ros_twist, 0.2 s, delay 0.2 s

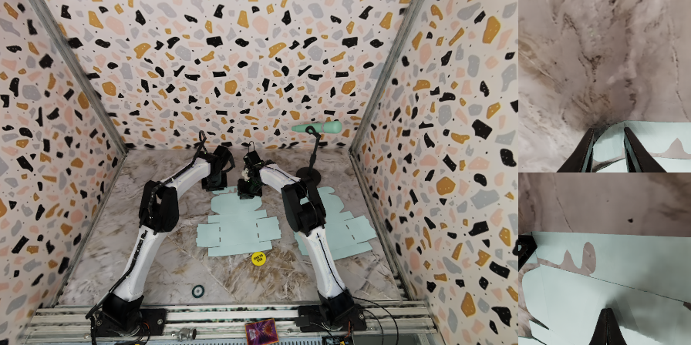R 455 -18 15, 10 46 -88, 12 -89 -45, 0. L 498 99 17, 25 9 -96, 13 -99 -6, 27. Camera -142 -67 858, 66 -3 -75, -2 -100 1

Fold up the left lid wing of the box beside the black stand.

right_twist: {linear: {x: 0.000, y: 0.000, z: 0.000}, angular: {x: 0.00, y: 0.00, z: 0.00}}
right_gripper: {position: 0.000}
left_twist: {linear: {x: -0.001, y: -0.022, z: 0.005}, angular: {x: -0.04, y: -0.01, z: -0.03}}
left_gripper: {position: 0.000}
